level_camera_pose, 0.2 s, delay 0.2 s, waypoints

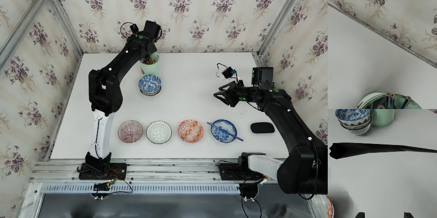R 230 630 471, -62 58 52, 65 1 76, 37. L -115 623 733, -23 67 71, 87 -18 45, 5. Camera 818, -1 85 52, 100 1 0
R558658368438558552565501576037 L471656433477567571587482545005

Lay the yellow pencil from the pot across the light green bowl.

R558658368438559552565501576037 L461635439506557582590461521000
